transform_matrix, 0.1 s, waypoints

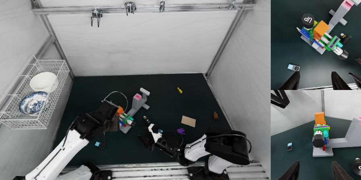R 190 32 121, 60 79 -12, 78 -61 -13, 57. L 210 192 223, 53 -11 -84, -5 -99 10, 59. Camera -129 82 875, 64 -2 -77, -4 -100 -1
right matrix: 0.174 0.781 0.600 0.190 0.014 -0.611 0.791 0.032 0.985 -0.129 -0.117 0.121; gripper: 0.057
left matrix: 0.849 -0.049 0.525 0.210 0.013 -0.994 -0.112 0.192 0.527 0.102 -0.843 0.223; gripper: 0.059

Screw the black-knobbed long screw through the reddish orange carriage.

right matrix: 0.045 0.753 0.657 0.202 -0.009 -0.657 0.754 0.044 0.999 -0.039 -0.023 0.133
left matrix: 0.852 -0.050 0.522 0.210 0.015 -0.993 -0.120 0.193 0.524 0.110 -0.845 0.223; gripper: 0.060
